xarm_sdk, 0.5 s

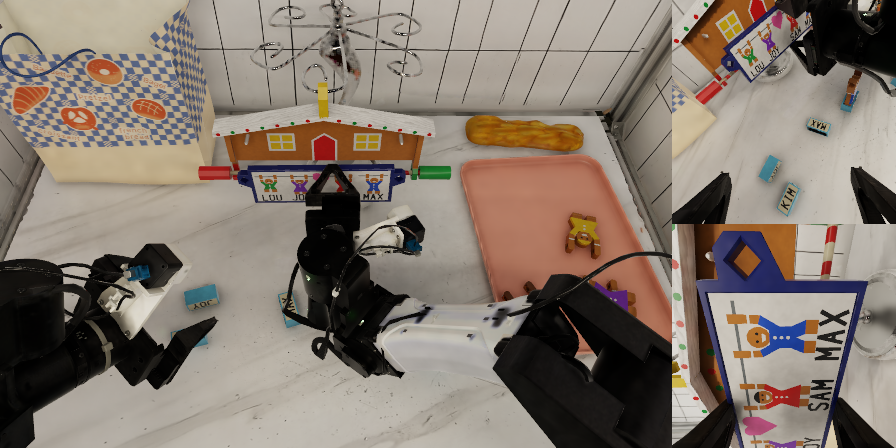R 419 -1 178, 100 -2 -6, -6 -3 -100, 69. L 245 176 205, 68 -49 -54, -68 -69 -23, 86. Camera 4 5 714, 56 -1 -83, -1 -100 1
right.set_servo_cartesian([418.6, -0.6, 177.8, -93.6, -1.6, -90.8])
right.set_gripper_position(634)
left.set_servo_cartesian([244.6, 175.6, 204.6, -157.2, -54.1, -63.4])
left.set_gripper_position(790)

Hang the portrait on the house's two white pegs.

right.set_servo_cartesian([438.2, -1.9, 210.0, -92.4, -1.0, -89.1])
right.set_gripper_position(272)
left.set_gripper_position(788)
